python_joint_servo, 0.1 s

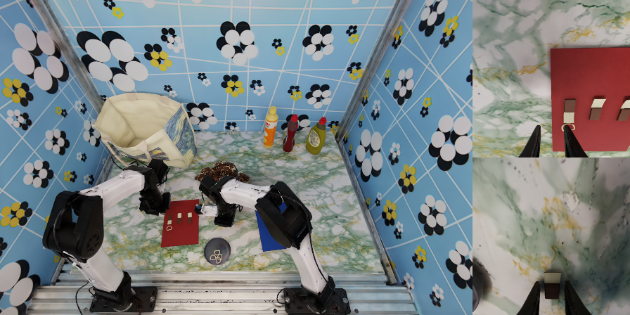R joints 48 123 87 -54 0 -32, 267 -12 13, -1 0 -100, 98 -17 0, 23. L joints -13 99 63 -55 0 -18, 286 240 57, -1 0 -100, 9 -100 0, 24. Camera -120 -60 886, 63 1 -77, 1 -100 -1
right.servo_j([0.838, 2.145, 1.514, -0.941, 0.000, -0.565])
right.gripper.move(0.023)
left.servo_j([-0.234, 1.719, 1.107, -0.958, -0.002, -0.312])
left.gripper.move(0.024)

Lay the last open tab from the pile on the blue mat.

right.servo_j([0.834, 2.145, 1.511, -0.937, -0.001, -0.567])
right.gripper.move(0.008)
